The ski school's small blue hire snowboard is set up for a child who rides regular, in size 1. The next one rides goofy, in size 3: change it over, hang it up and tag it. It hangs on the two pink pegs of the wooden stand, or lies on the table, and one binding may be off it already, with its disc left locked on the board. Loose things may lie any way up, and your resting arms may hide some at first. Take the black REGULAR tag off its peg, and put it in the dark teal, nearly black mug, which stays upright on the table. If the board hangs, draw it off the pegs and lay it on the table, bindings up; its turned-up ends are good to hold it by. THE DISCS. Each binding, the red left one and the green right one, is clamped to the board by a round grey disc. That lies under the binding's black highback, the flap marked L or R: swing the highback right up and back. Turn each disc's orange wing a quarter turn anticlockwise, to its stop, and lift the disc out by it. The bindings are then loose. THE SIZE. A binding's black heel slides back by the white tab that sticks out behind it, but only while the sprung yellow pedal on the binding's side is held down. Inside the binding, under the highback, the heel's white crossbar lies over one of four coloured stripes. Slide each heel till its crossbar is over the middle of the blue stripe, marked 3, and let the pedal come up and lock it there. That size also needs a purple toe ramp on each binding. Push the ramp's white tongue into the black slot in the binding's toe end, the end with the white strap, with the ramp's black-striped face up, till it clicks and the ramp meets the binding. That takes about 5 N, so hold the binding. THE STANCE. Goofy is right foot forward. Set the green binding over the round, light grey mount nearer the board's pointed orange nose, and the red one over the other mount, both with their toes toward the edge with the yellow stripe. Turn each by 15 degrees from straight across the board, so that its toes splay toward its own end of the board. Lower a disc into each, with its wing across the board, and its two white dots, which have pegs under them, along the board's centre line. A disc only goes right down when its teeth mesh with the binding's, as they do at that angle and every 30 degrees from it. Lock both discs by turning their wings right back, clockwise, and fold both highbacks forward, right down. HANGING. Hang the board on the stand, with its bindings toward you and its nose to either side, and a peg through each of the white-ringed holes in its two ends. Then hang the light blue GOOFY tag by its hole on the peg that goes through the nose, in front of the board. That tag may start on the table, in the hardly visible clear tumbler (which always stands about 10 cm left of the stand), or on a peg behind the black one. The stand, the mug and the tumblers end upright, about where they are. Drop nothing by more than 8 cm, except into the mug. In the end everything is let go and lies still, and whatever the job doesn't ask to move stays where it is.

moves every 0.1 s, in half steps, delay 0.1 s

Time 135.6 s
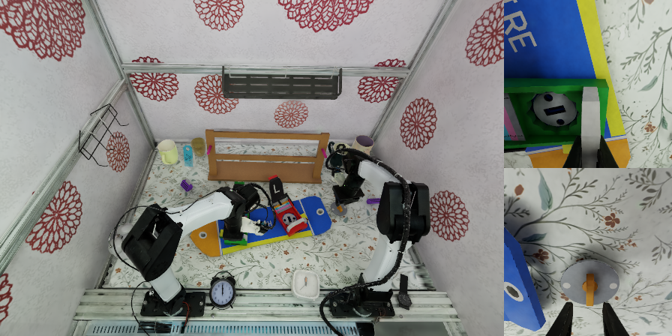C551 R592707374500600499598500520029 L485705337501600501495501400013

L500504500497500501521
L498504499497500501517
L497502496
L497500496
L498500495
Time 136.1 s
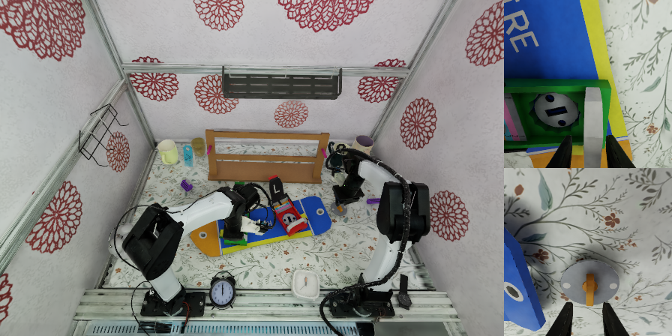C551 R592707374500600499598500520029 L485706338501600501495501400032

L498484495
L500466496
L499436497
L501414498
L498428495
L476452495500482500500
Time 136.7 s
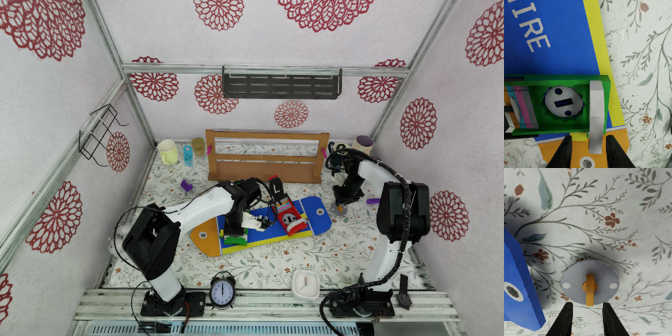C551 R592707374500600499598500520029 L486699339500600501495501400032

L455474501497466501500
L445482509498452499500
L443486513498446499500
L445488509500444500500
L448488511500442500500
